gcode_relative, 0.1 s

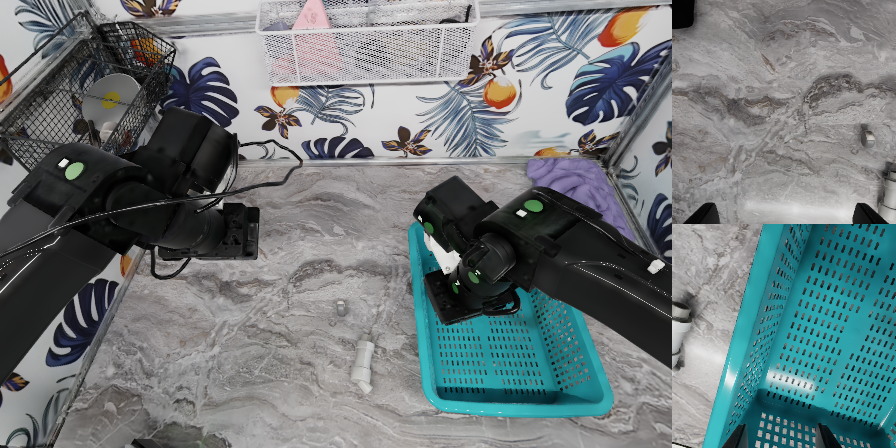R 256 -113 176, 19 7 -98, 35 -94 0, 36. L 292 213 284, 47 7 -88, 6 -100 -4, 70. Camera 0 -4 692, 61 12 -78, 8 -99 -9

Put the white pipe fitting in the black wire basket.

T1 G91 G1 X-0.3 Y-3.0 Z0.9 A0.4 B-0.3 C0.4 S36.6
T2 G91 G1 X-2.8 Y-7.3 Z-6.7 A-0.2 B1.1 C-0.2 S69.7
